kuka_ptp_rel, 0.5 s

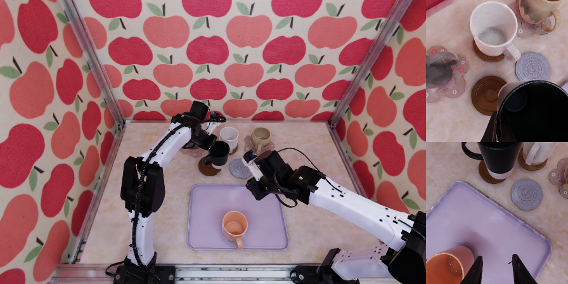R joints 46 78 64 -41 6 9, 262 -61 188, 47 33 -82, 57 -82 -1, 34. L joints -21 117 106 -51 13 10, 458 87 167, 35 -37 -86, -59 -80 10, 5. Camera -128 77 882, 64 0 -77, 0 -100 0

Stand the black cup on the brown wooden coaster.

R: PTP_REL {A1 11.17, A2 -4.81, A3 -1.64, A4 -7.15, A5 4.37, A6 9.29}
R: GRIP(35.0)
L: PTP_REL {A1 0.04, A2 0.04, A3 -0.98, A4 -0.57, A5 -0.08, A6 0.00}
L: GRIP(0.0)
